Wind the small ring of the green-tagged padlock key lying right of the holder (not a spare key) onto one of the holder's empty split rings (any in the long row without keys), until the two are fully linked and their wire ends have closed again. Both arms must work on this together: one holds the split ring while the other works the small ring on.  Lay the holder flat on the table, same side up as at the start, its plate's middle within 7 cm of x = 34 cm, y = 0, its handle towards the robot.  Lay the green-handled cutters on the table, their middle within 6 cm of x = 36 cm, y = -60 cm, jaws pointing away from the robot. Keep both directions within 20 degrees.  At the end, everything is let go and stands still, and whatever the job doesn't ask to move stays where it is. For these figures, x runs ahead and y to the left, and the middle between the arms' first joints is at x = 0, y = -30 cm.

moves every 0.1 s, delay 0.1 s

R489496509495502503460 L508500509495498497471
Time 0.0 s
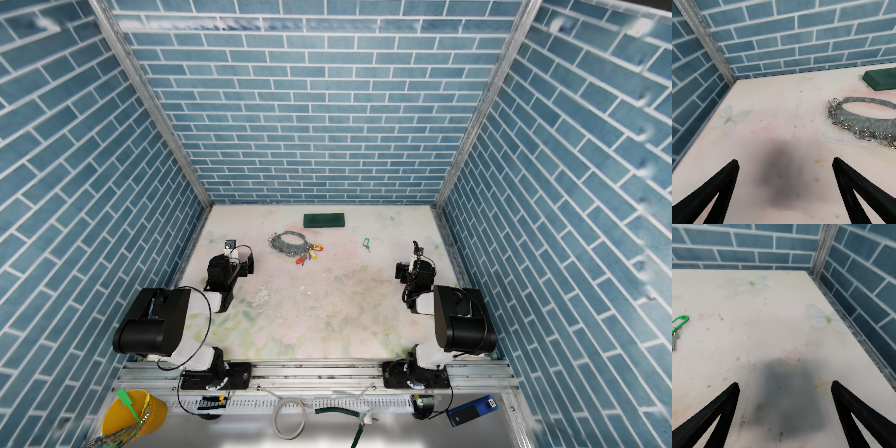C550 R579711376521550584598490482094 L409703380488538592599513507094

R478492518490505506460 L517499519489495494471
R478489520490506506472 L518497521489495494486
R477489521489508507493 L517498523487492494500
R479498515484511508500 L514510518483489494500
R480502512484510507500 L511513515483490495500
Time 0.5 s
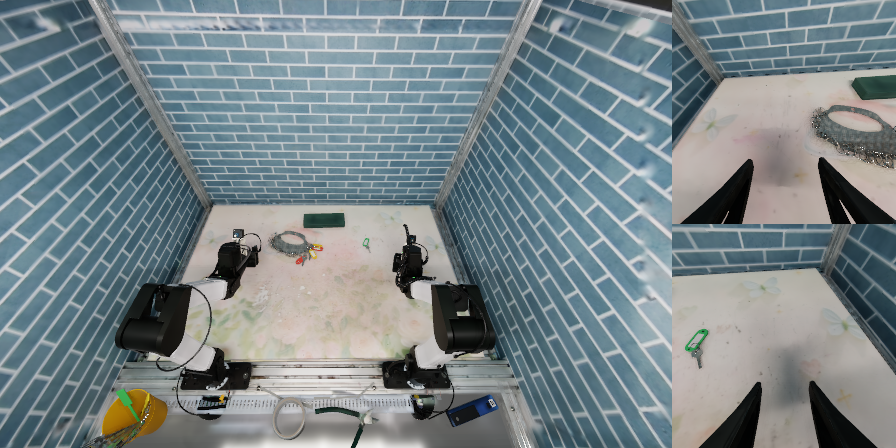C550 R570706386519559578598496479048 L417701389489548587599507509065

R478506513483510507500 L515511516483490494500
R477510511481510506500 L515512516482489494500
R478510511482509505500 L514510516483490495500
R475507513483509506500 L517512515483490496500
R475508513482510505500 L517514513482490497500
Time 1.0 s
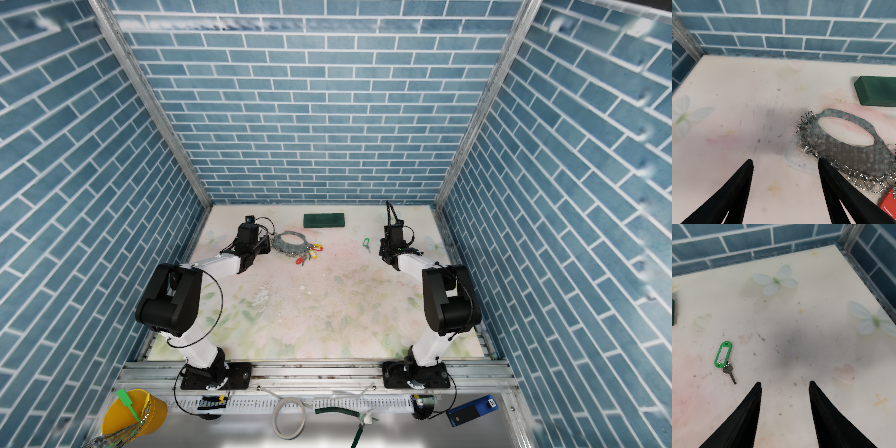C550 R558706396518573566596501473048 L426702398488564576599501515065

R475508513482509505500 L518515513482490497500
R473511513482508504500 L520516513482490497500
R474513510481508504500 L519517512482490498500
R474513509482507504500 L518517511482491499500
R481512501485505503500 L510515503486493500500
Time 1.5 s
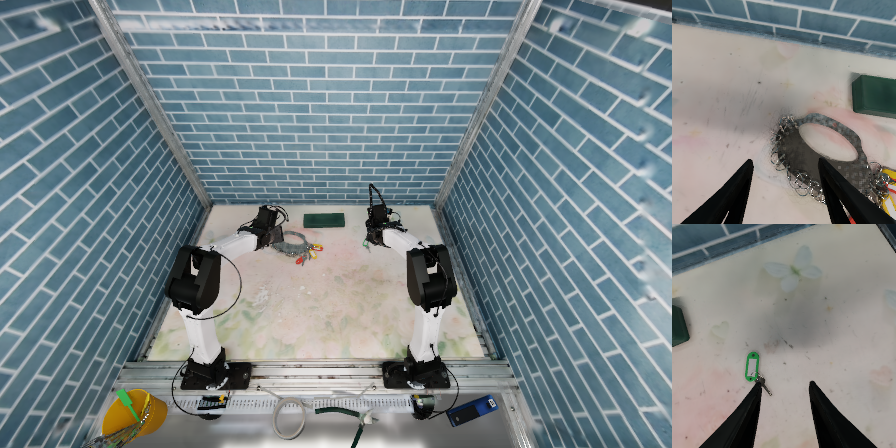C550 R547707408517584552593503464048 L437707409488577562597498523065

R485512496487504502500 L501510494489494502500
R486511496488503502500 L495507490493495502500
R485509501490503502500 L495503494496496502500
R485509501490502502500 L496501498498497502500
R487508498491501501500 L496500499498498502500
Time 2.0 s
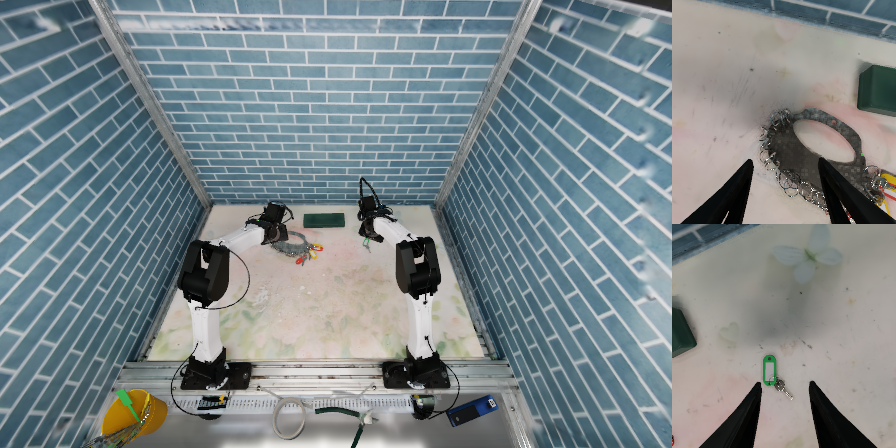C550 R541709411516589543592503460048 L439709407486582555596499526065

R489507497492501501500 L496500500499498503500
R490507496492501501500 L497500500499499502500
R490507496493501501500 L497500500
R490507497493501500500
R491507496493500500500
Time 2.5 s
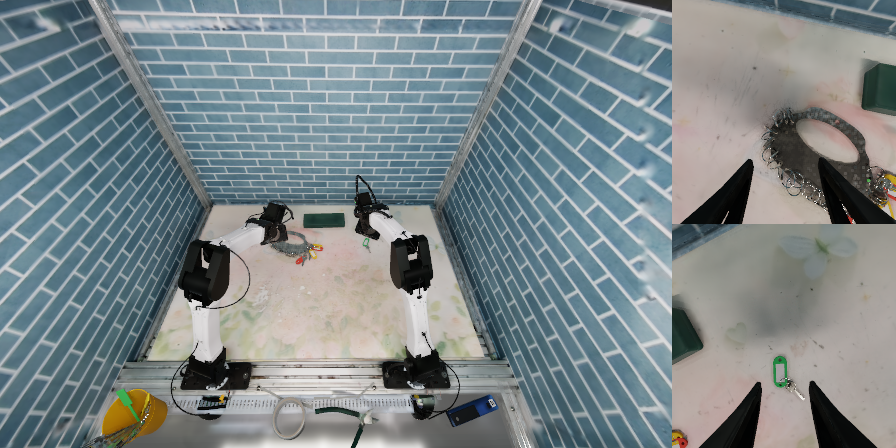C550 R538710413515591538591503459048 L438709407484583554596501527065

R493506495494500500500
R496506493495500500500
R497505492495500499500
R497504493496500499500
R497504494497500499500
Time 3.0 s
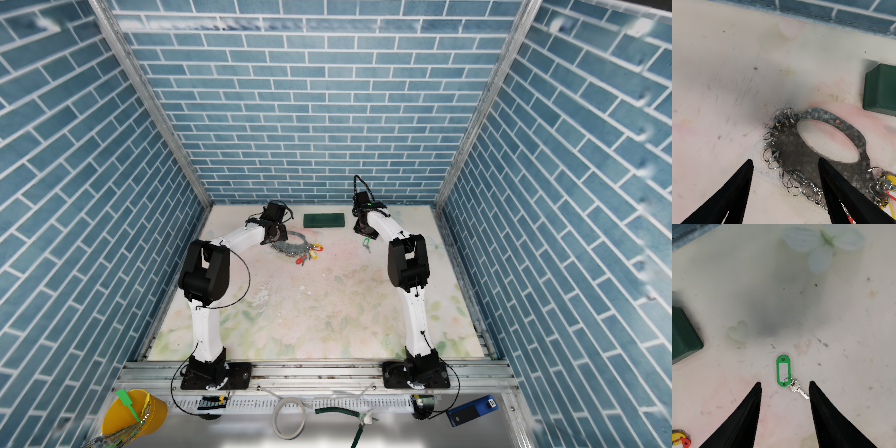C550 R537711413514592536591502458048 L438709407484583554596501527065

R497504495497499499500
R497504496
R499503497
R500501498
hold
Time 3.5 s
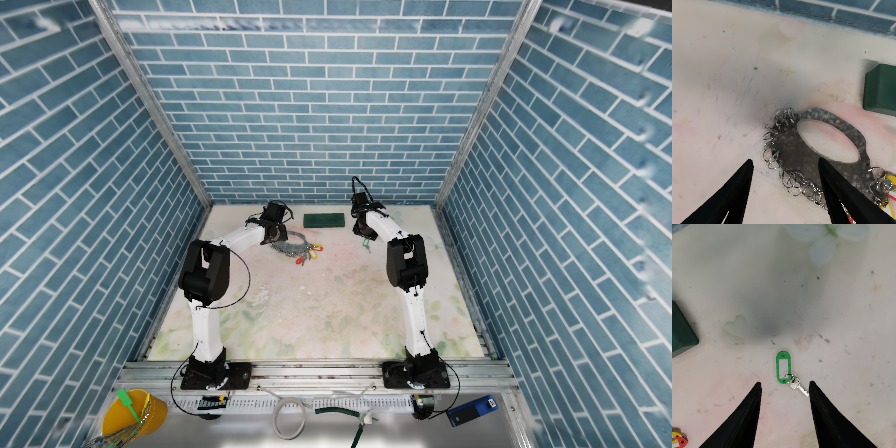C550 R537712412515593533591500459048 L438709407484583554596501527065

hold
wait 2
R501508504500500500491
R501515507500500500491
R501516507501500500495
R502517509
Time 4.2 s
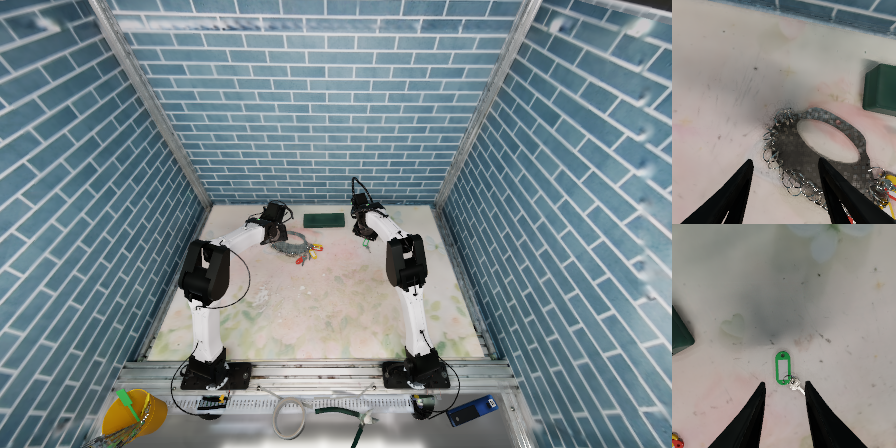C550 R537715412515594532591499459040 L438709407484583554596501527065

R502514509
R503515509
R504516507
R504515506
R504512505
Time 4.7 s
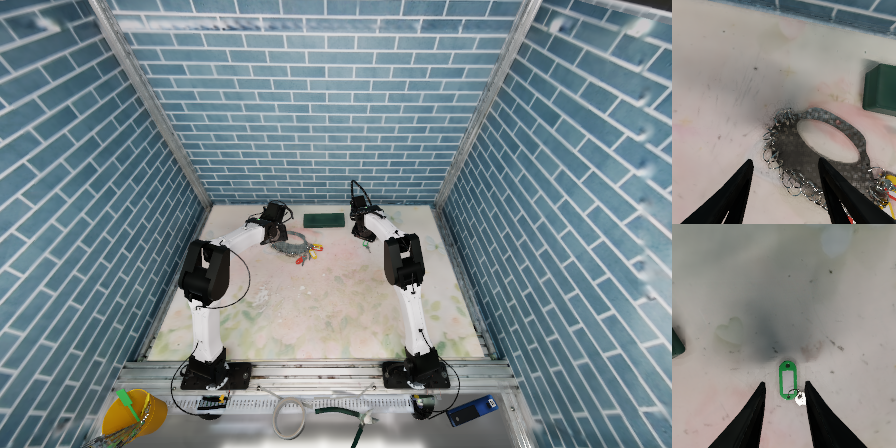C550 R536719414515593533591500459040 L438709407484583554596501527065

R504511505
R504511505
R505512505
R505511504
R505508503
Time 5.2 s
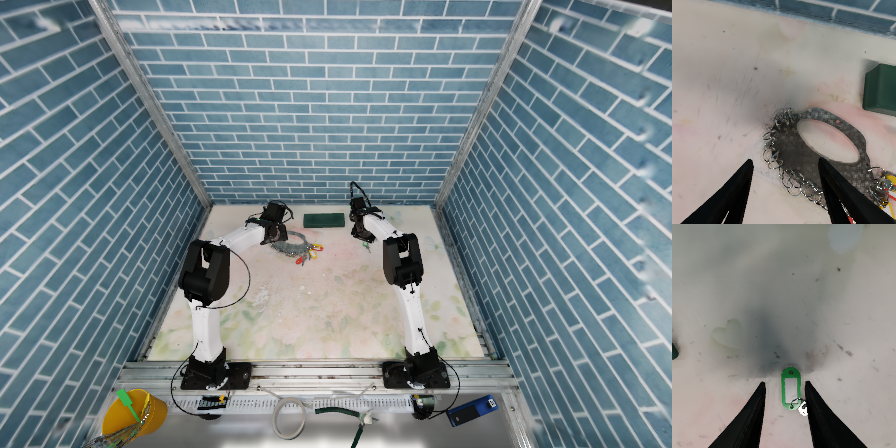C550 R536721415515593534591500459040 L438709407484583554596501527065

R505506503
R505505503
R506505502
R506505502
R505505501
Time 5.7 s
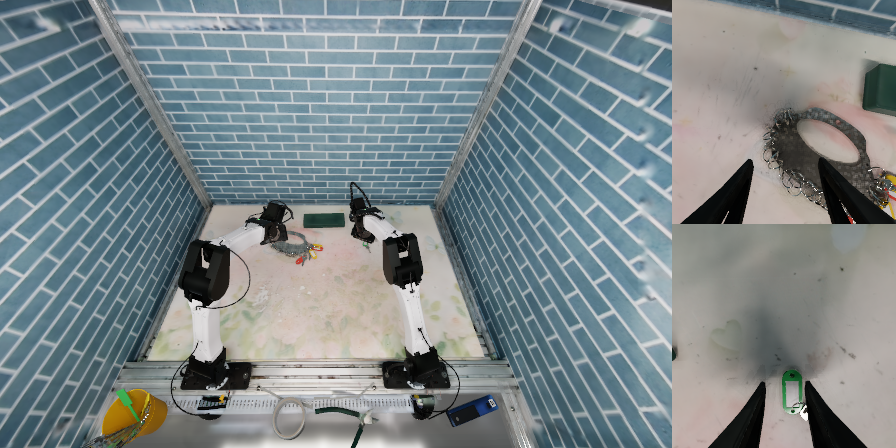C550 R536721416515593534591501459040 L438709407484583554596501527065

R504505500
R502504498
R500503498
R500502498
hold
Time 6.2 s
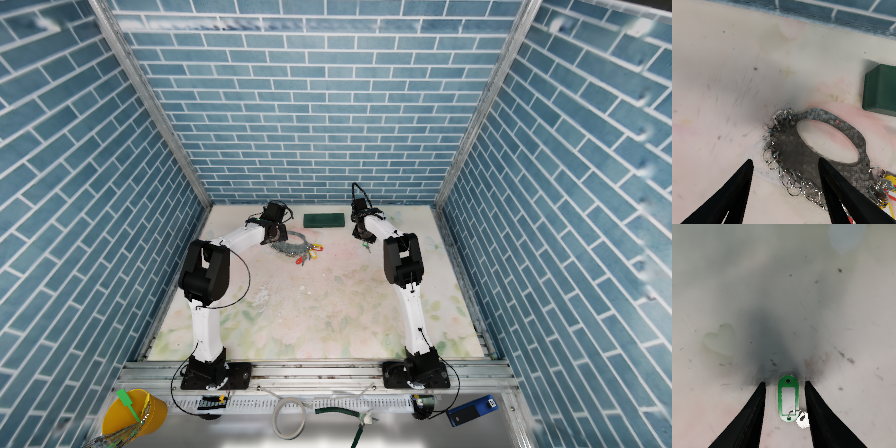C550 R537723416515593534591500459040 L438709407484583554596501527065

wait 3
R501500500500499500490
R503500499500499500490
R502500499500500500464
R503500498499500500469
R504500497499501500480
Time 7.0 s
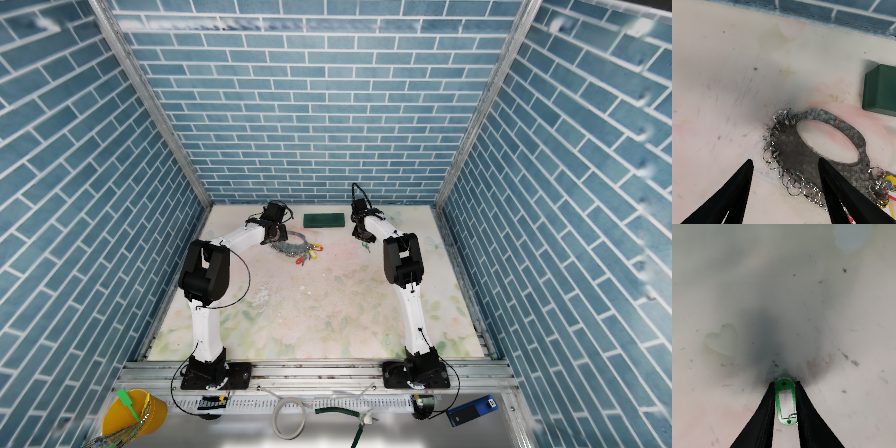C550 R537723416514593535592501460021 L438709407484583554596501527065

R504500497499500500480
R504500497499501500480
R504500497
R504500497
R504500497
R503500497
R503500497
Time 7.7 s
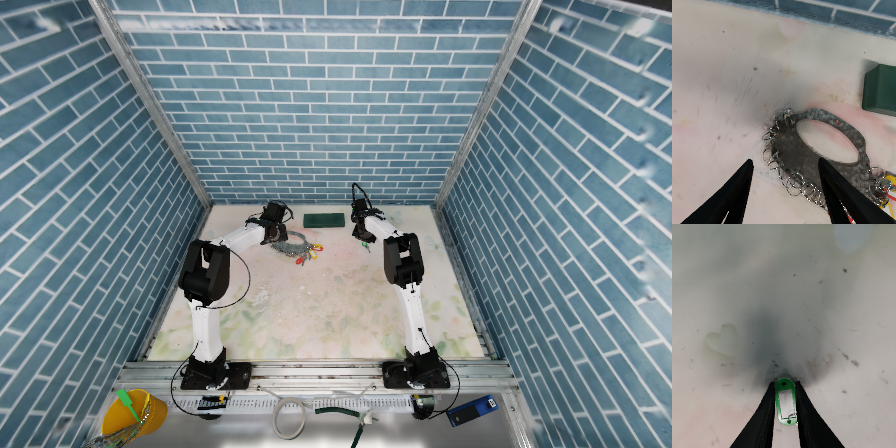C550 R537723416513593535592502460021 L438709407484583554596501527065

R503500497
R503500497
R503500497
R502500497
R501500497
R500500498
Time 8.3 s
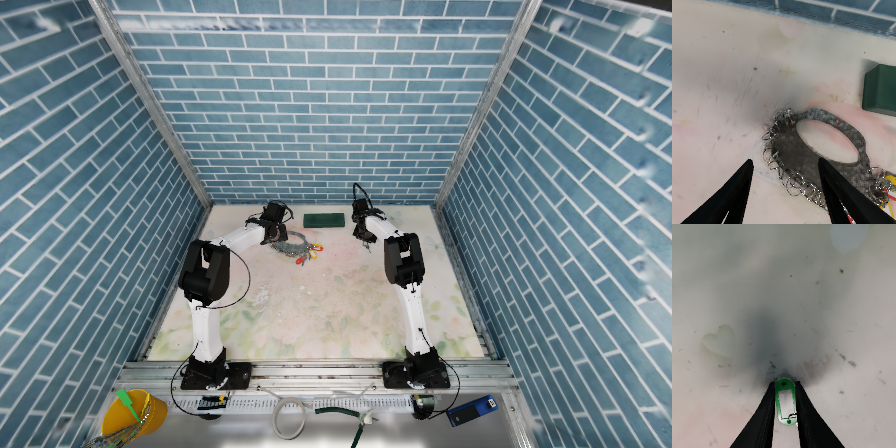C550 R537723416514593535591502460021 L438709407484583554596501527065

R500500498
R500500498
R500500498
hold
R498485496501497499490 L501495496502504500464
R496470493503494499490 L502491493504508500464
R493456491505491499490 L502487489505512500481
R491457499507491500490 L501483490505510500500
R483447505514486502490 L504472493508513498500
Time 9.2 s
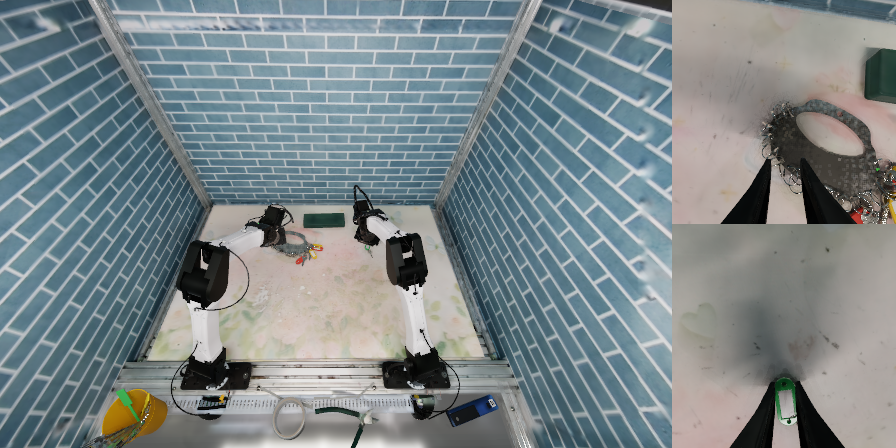C550 R539719410515594529593497463021 L438711404488583555598501520030

R479444504517482503490 L507468492510516497500
R478451505516483503490 L504474490508514498500
R471446510520479504490 L505473490510516497500
R465446511523475505490 L506473490511518497500
R463447504523472505490 L508473485511521496500
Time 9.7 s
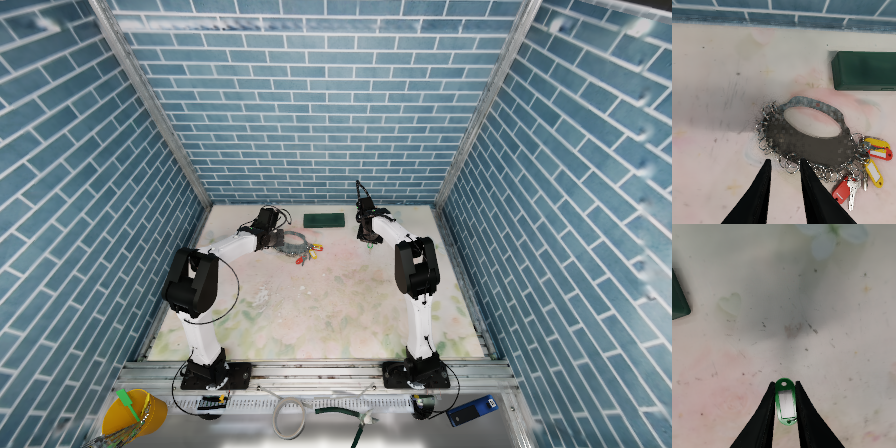C550 R538709403510592537598498478020 L441705400501579562600497502030

R461443505525470506490 L510469486513523495500
R459442508527470508490 L513468487514524494500
R458445508527470509490 L515470487514524493500
R456449507527470511490 L517472486514524493500
R454450506526469512490 L518473485514524493500
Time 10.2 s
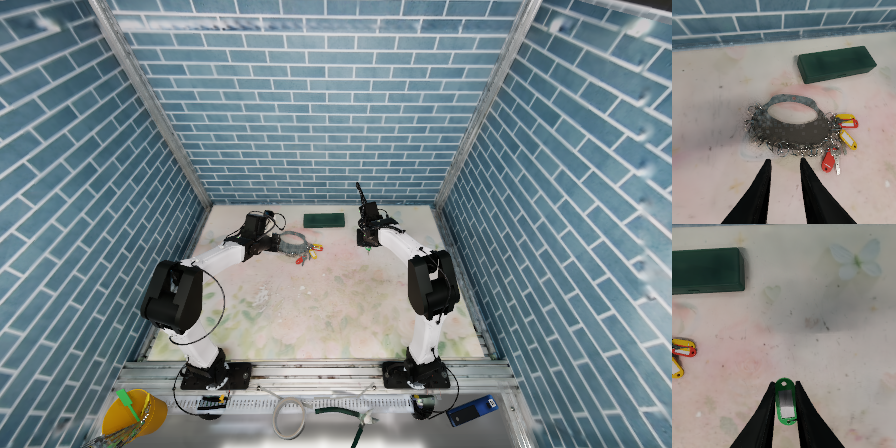C550 R532699396493586550600504508020 L444699394523571567597492476030

R453450504526469513490 L519474484514524492500
R452448504527469515490 L519473484514525492500
R452449502527469516490 L520473484514525491500
R452449501527469517490 L521474483514525491500
R453448501527469517490 L522475481514525490500
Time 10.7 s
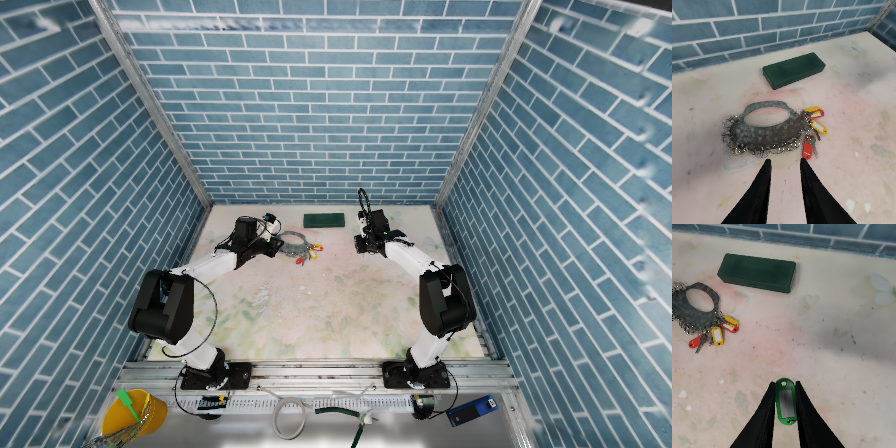C550 R523694389468577554592513537020 L450694389546561564586487450030

R455448500527469518490 L522475480514525490500
R456447499528470518490 L522475479514525490500
R457447497527470519490 L522475479515525489500
R459447496527470519490 L523475477515525489500
R460446495527470520490 L523476476514525489500
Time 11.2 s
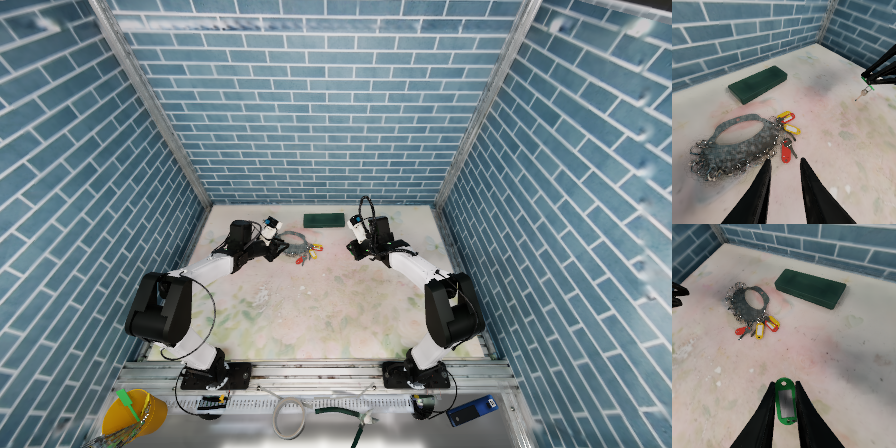C550 R513690383441564549575521563020 L457690383569548554568485428030

R460447492528470520490 L523477476514525489500
R461448489528469521490 L523479476513524488500
R462448488527469521490 L522484475512524488500
R463447487527469521490 L523488474511525488500
R464451485527470521490 L523492473510525489500
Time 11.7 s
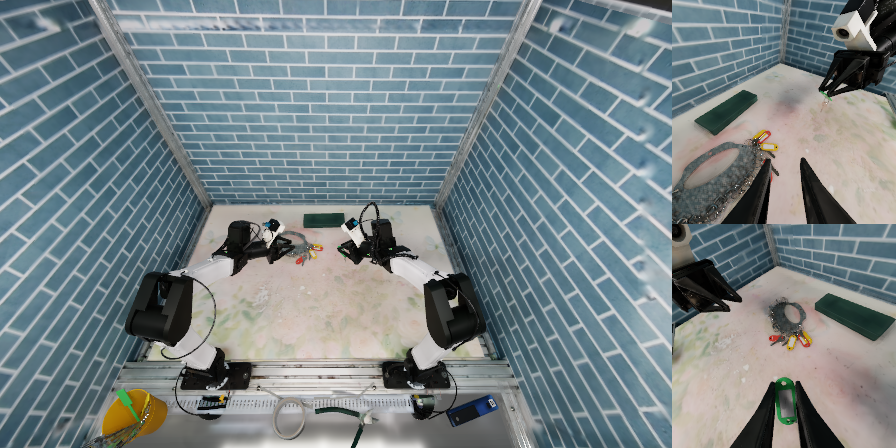C550 R504684378418545536550523584020 L465684378586532540545488412030

R465458482525470520490 L524493472509525489500
R466465481523471519490 L523493472509524489500
R469468483521473517490 L522493473508522489500
R472469483521475516490 L518493476507520491500
R477471486519481512490 L511494481506514493500
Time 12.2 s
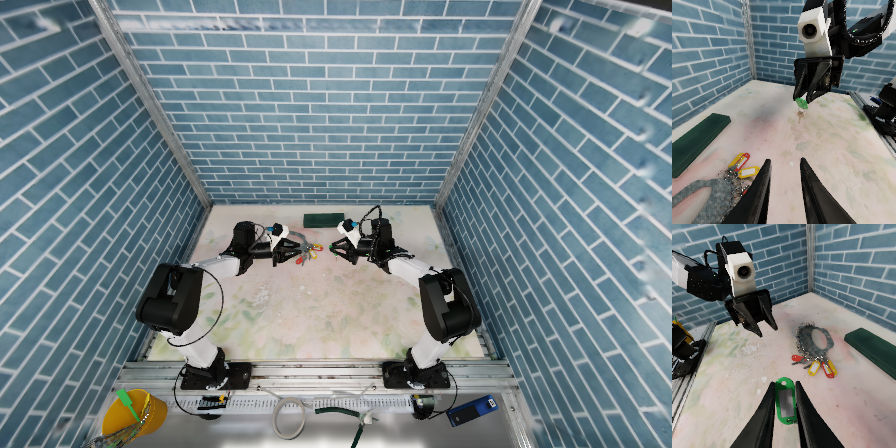C550 R497678373405526519524519595020 L472682372596519520522492403030

R479472486518483511490 L509495483504512494500
R481474487517484510490 L508495485504511495500
R481477488516484510490 L509497484503511495500
R481479488515485510490 L509498485502510495500
R481479488515485510490 L509497486502510495500
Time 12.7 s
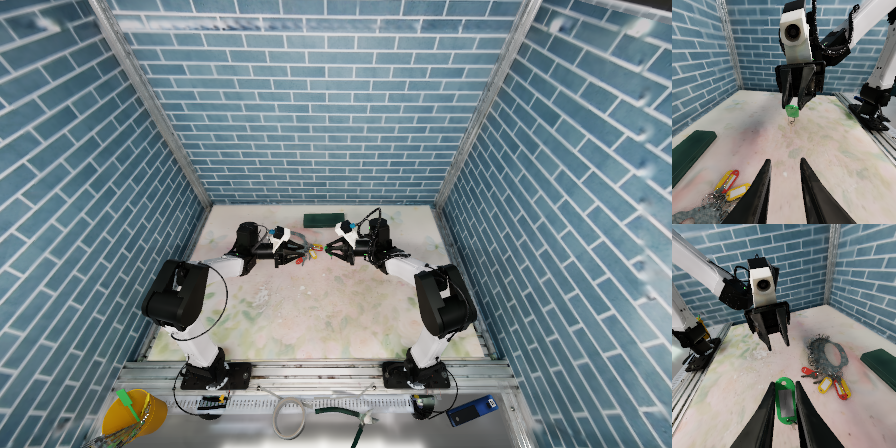C550 R493676370402518509512515598020 L475681369599513511511497401030

R481477488515485510490 L508497486502510495500
R484478489514487509490 L506497487501508497500
R487479491512490508490 L503497489500506498500
R489479493512492507490 L502498491500504498500
R489481494511493506490 L501498493500504498500
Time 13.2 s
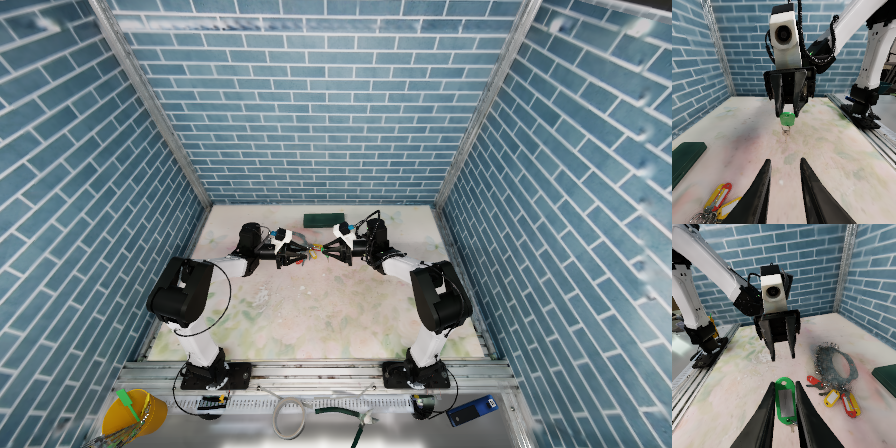C550 R491675369401513504505511599020 L477681368599510505506498400030

R490484494510493505490 L501498493500503499500
R490484494510493505490 L501500493499503499500
R492486496509494504490 L501501494498502500500
R494487499508496503490 L500501495
R497488502507498503490 L500501496
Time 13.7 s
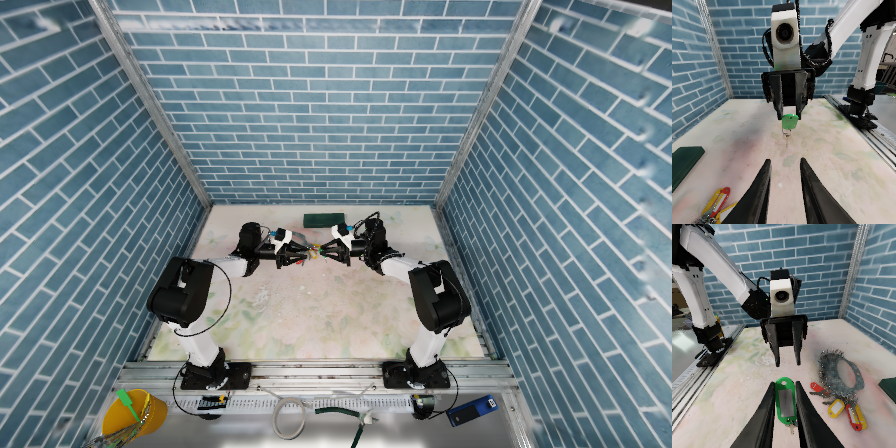C550 R489673366401511498499508600020 L477680367600508503503499400030

R498491503506500502490 L499502497
R499496502504500501490 L499502497
L499501498
hold
L500498500
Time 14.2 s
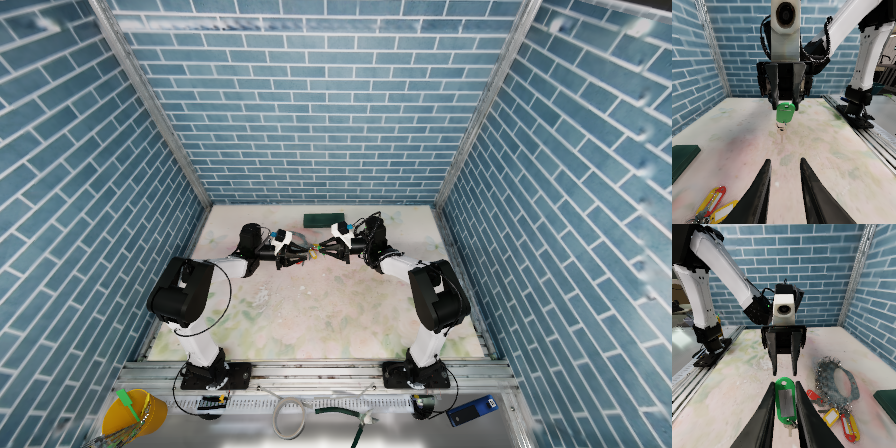C550 R488670367400509498498502600020 L477681366600509503503497400030

L500498500
L500497500
L500497500
L500497500
L500498500
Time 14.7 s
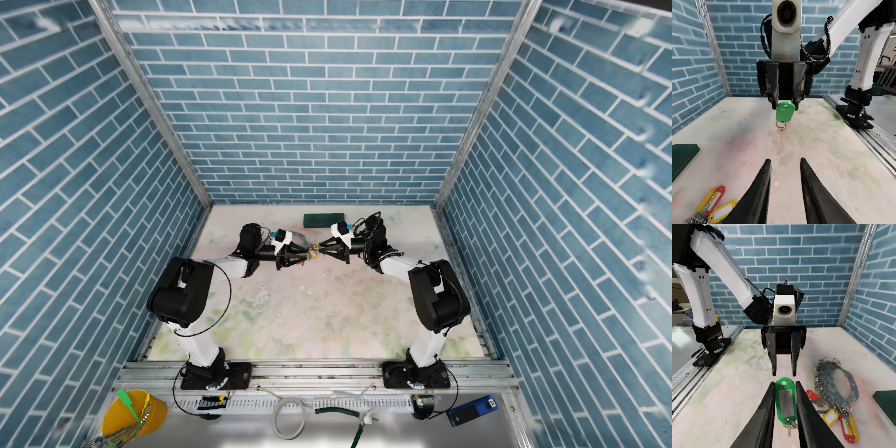C550 R488670367400509498498501600020 L477681366600509503503497400030

hold
hold
hold
L510501501501496500492
L518502501501493500492
L522502503501491499500
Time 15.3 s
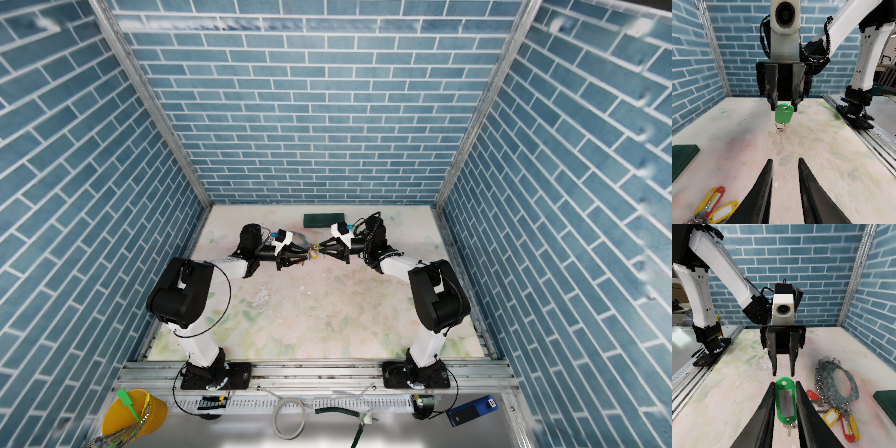C550 R488670367400509498498502600020 L480682364599510503504496400022

L515498507502491499500
L510497511503490499500
L509498511503490499500
L509499510502491499500
L510499508502492499500
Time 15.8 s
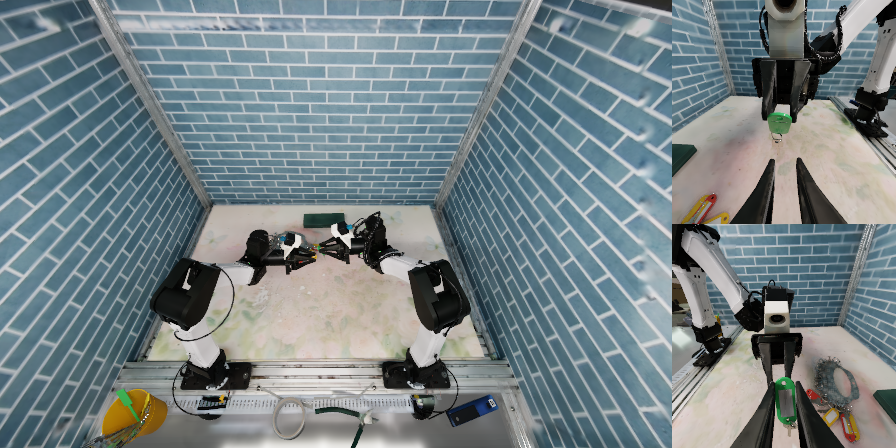C550 R488670367400509498498502600020 L485683364599510511511496401022

L509499508502493499500
L508500508502492499500
L508500508502493499500
L506500508502494499500
L503500508502495499500
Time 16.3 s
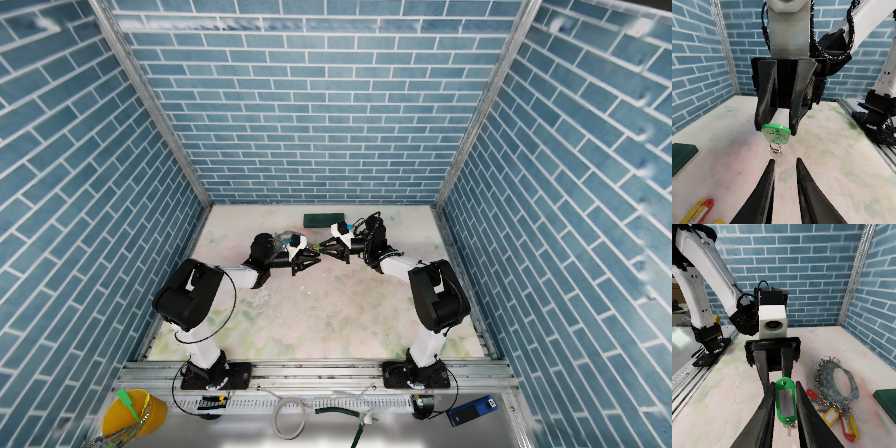C550 R488670367400509498498502600020 L489683364598510516516497401022

L500500508502496499500
L500501507502497500500
L500501506502497500500
L500501506502497500500
L500501505
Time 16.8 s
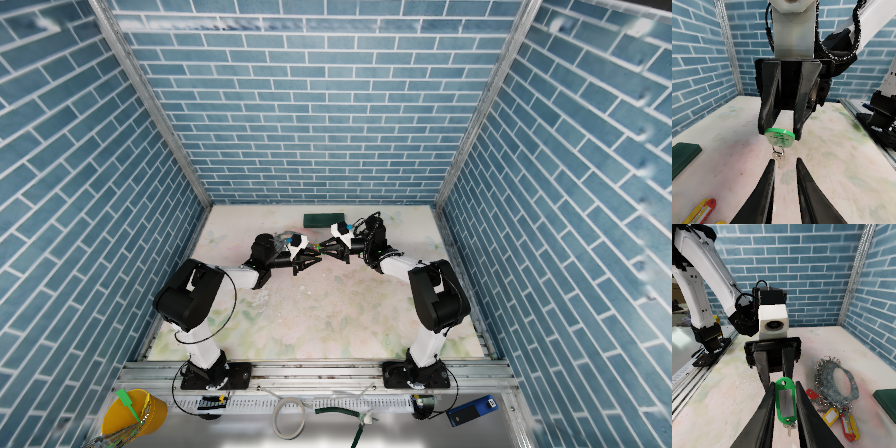C550 R488670367400509498498502600020 L489682365598510519519497402022

L501501503
L501502502
L501503501
L500503501
L500502501
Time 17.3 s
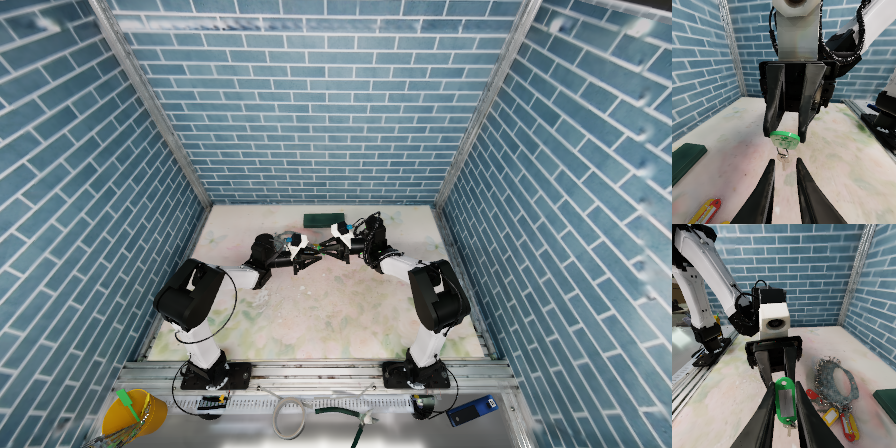C550 R488670367400509498498502600020 L489682366597509520520498402022

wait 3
L502500501
L504500502
L506500502
L508499503
L506496504
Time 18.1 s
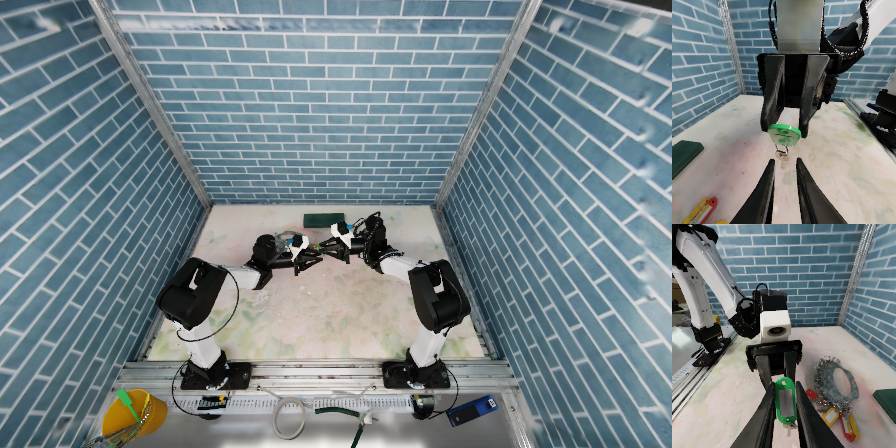C550 R488670367400509498498502600020 L490684366598510520520497402022

L504494505
L502494504
L501494504
L501494503
L501494503
L501495503
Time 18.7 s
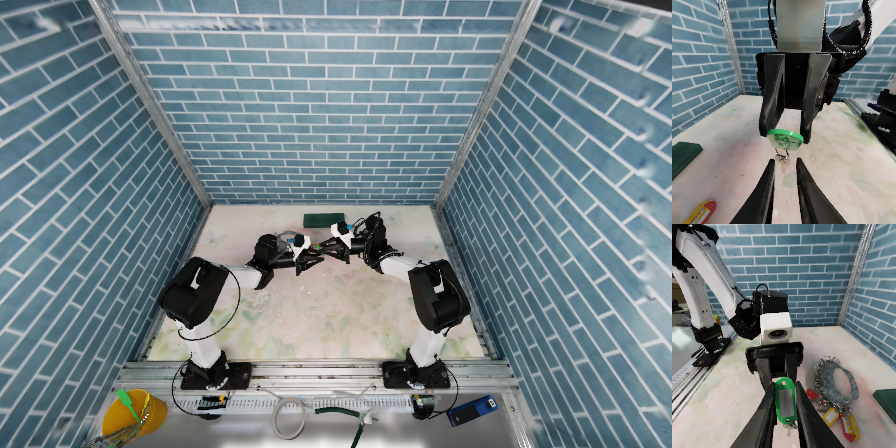C550 R488670367400509498498502600020 L491684366598510520520498402022

L501497502
hold
hold
hold
L500500500499500500492
L500500500500500500492
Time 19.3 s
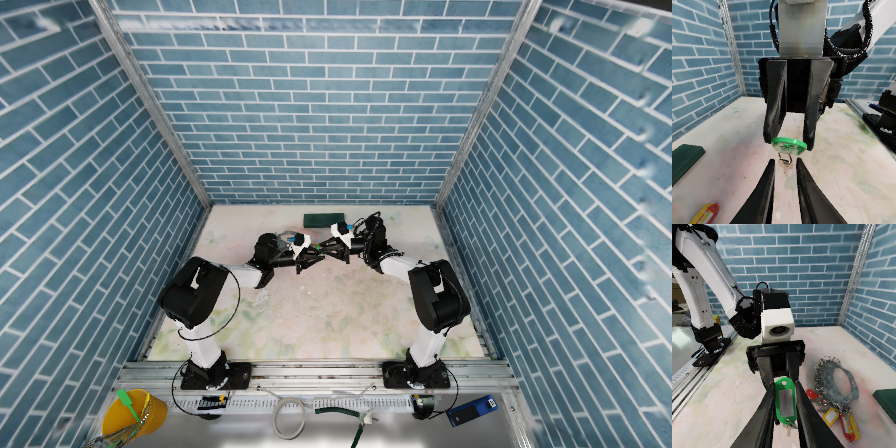C550 R488670367400509498498502600020 L491683367597509520520499402018

L500500500500501500495
hold
hold
hold
L500501499499500500495
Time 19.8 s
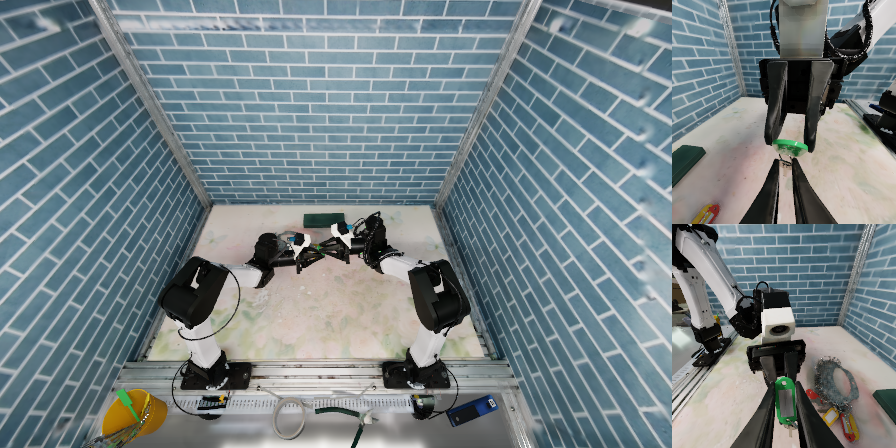C550 R488670367400509498498502600020 L491683367598509520520499402014

L500501499499501500495
hold
hold
hold
hold
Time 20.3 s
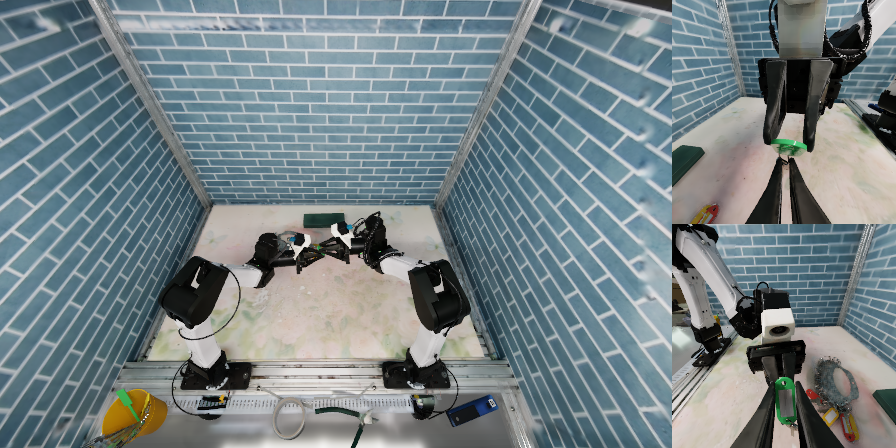C550 R488670367400509498498502600020 L492683367598509519520499402009

hold
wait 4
L500500500500499500491
L500500500500499500491
hold
hold
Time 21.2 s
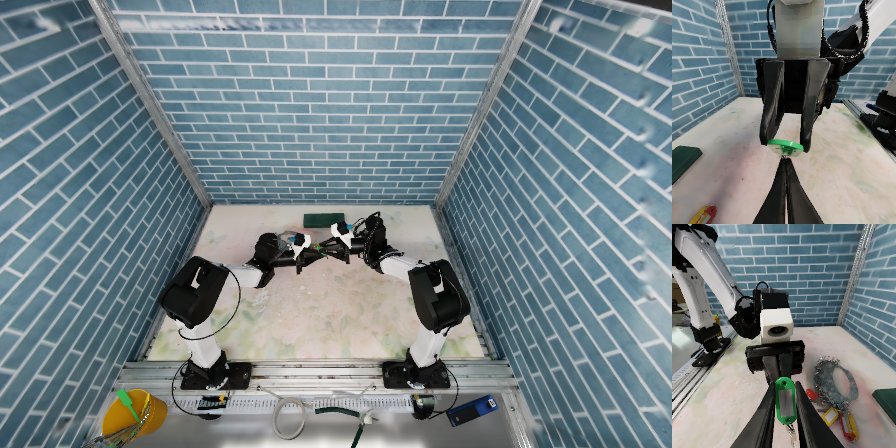C550 R488671367400509498498502600020 L492683367598509519519498402002

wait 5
R507499500500500500509
R513497501
R519498501
R524499501
R523500501
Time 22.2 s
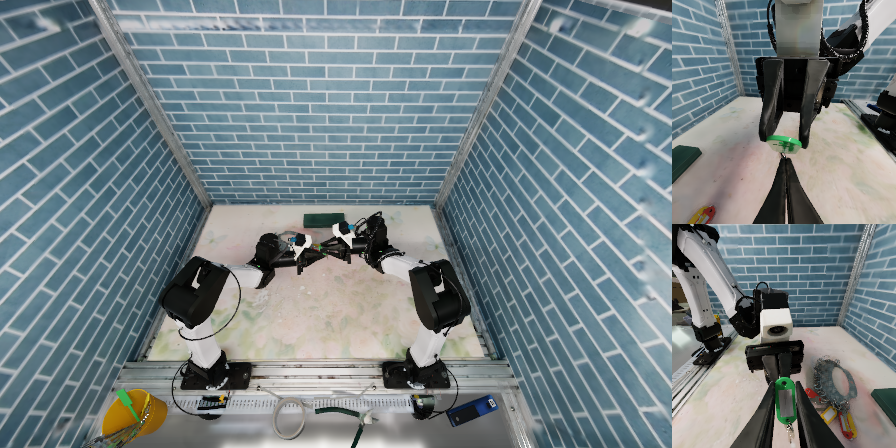C550 R491671368400509498499502600021 L492683366598510519519498402002

R520500498
R516500499499500500515 L498499500
R512500499498501500515 L498498500
R508499498498501500510 L499498500
R506498496 L500498498
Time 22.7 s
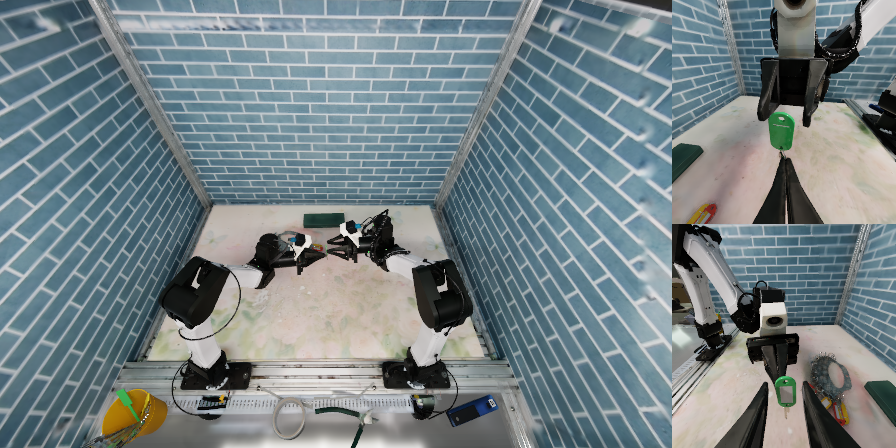C550 R495671369400509498498502600035 L492683367597510520521498402002

R505499496 L501498498
R505499496 L501498498
R510506497499497495500 L501499498
R513511499500495491500 L501499498
R513513500501494489500 L501499498
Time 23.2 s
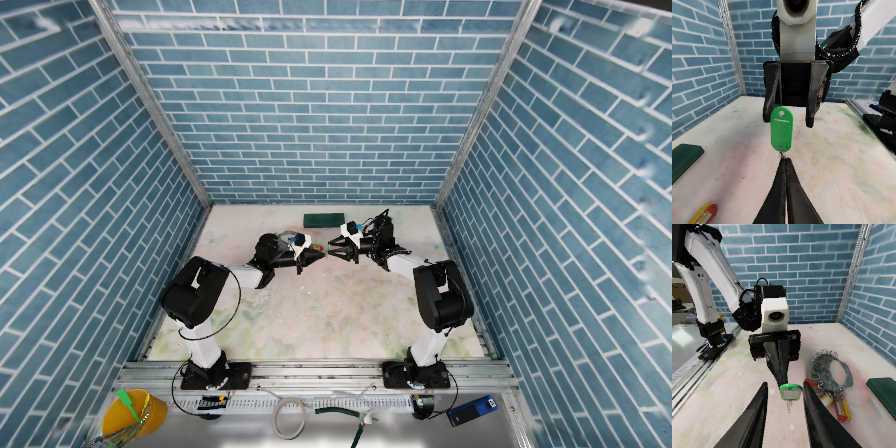C550 R497672369401512497497503600035 L492683367597510520521498402002

R510515498501493490500 L501499498
R506525493497493490495 L500499498
R502530492494493490495 L500499498
R501528493495494491495
R500523495497495491495
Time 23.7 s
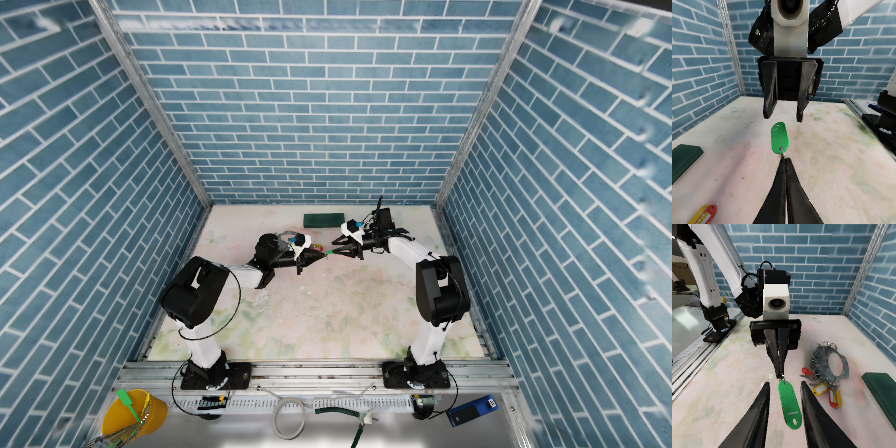C550 R499675369403522490490500599030 L492683367598510520520498402002

R499521496498495491495
R499520497498495491495
R499518498498497492500
R499516496497497494500
R498513496497498496500
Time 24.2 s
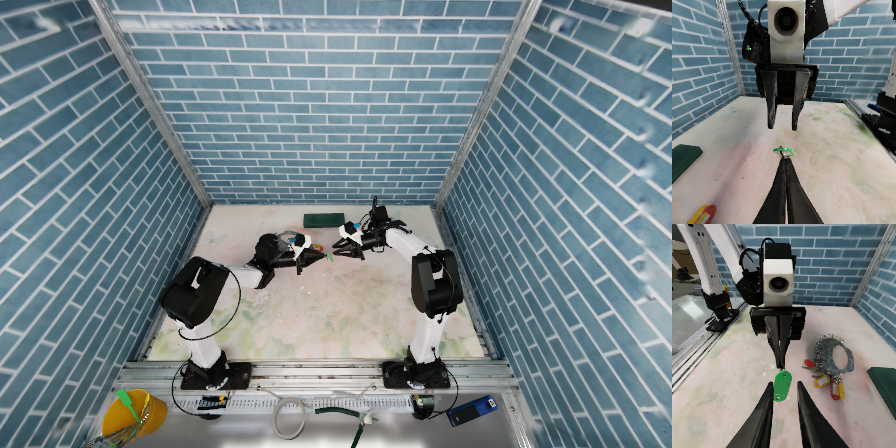C550 R500678369405529487486500599024 L492683366598509519520498402002

R497510498497498497500
R497510499498499497500
R497509499498499498500
R497508499498499498500
R497505499
